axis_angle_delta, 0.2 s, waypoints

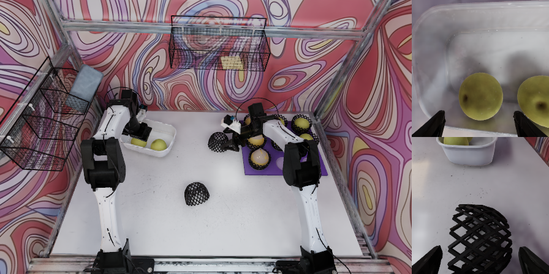R 515 -49 69, 10 80 -59, 99 -15 -4, 88. L 504 340 92, 25 5 -97, -25 -96 -11, 80. Camera -121 54 886, 62 -2 -78, 1 -100 3

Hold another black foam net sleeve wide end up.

right position: 0.4 0.1 -0.9; rotation: -0.69 -0.01 -0.72 0.8; gripper: 8.8
left gripper: 8.0
